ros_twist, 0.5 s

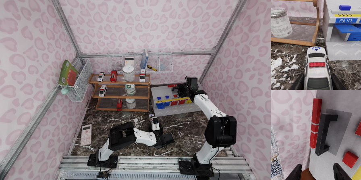R 505 -238 214, 76 20 -62, -57 -24 -78, 47. L 264 -41 81, 94 15 -30, 16 -99 2, 39. Camera -133 25 898, 66 9 -74, 8 -100 -5

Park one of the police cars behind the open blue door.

right_twist: {linear: {x: 0.003, y: -0.010, z: 0.000}, angular: {x: 0.07, y: 0.01, z: -0.08}}
right_gripper: {position: 0.048}
left_twist: {linear: {x: 0.063, y: -0.119, z: -0.039}, angular: {x: -0.03, y: 0.03, z: 0.01}}
left_gripper: {position: 0.000}
